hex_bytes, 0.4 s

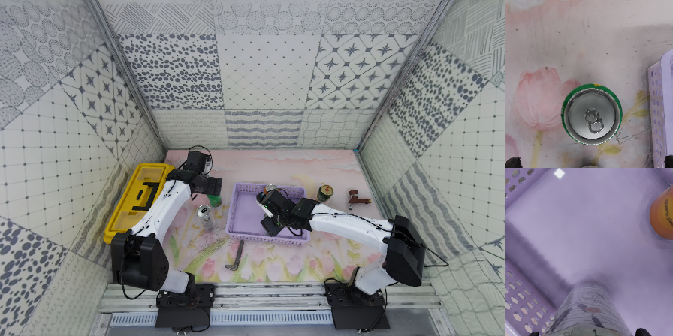R 71 763 346, -28 90 34, 74 -2 67, 57. L -183 710 473, 6 88 48, 99 0 -13, 87. Camera 888, 0 78 63, 100 0 0

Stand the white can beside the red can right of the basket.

AD29B751F7A78AE8EBD088198368028248197B7000
